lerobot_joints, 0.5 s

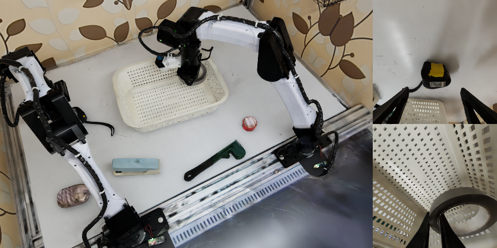R joints 32 130 120 -80 0 -18, 369 -64 88, -1 -1 -100, 78 -63 0, 17. L joints 9 140 132 -86 10 -76, 459 352 63, -3 -18 -98, 100 -6 -2, 92. Camera -167 217 811, 45 -23 -86, -45 -89 0
{"right_j1.pos": 32.4, "right_j2.pos": 130.4, "right_j3.pos": 120.3, "right_j4.pos": -80.1, "right_j5.pos": 0.0, "right_j6.pos": -17.6, "right_grip.pos": 19, "left_j1.pos": 9.4, "left_j2.pos": 140.4, "left_j3.pos": 131.6, "left_j4.pos": -86.4, "left_j5.pos": 10.0, "left_j6.pos": -76.4, "left_grip.pos": 100}

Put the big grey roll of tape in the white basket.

{"right_j1.pos": 32.4, "right_j2.pos": 130.3, "right_j3.pos": 105.9, "right_j4.pos": -65.0, "right_j5.pos": 0.0, "right_j6.pos": -17.5, "right_grip.pos": 0, "left_j1.pos": 8.3, "left_j2.pos": 139.1, "left_j3.pos": 119.3, "left_j4.pos": -73.8, "left_j5.pos": 9.8, "left_j6.pos": -78.2, "left_grip.pos": 91}
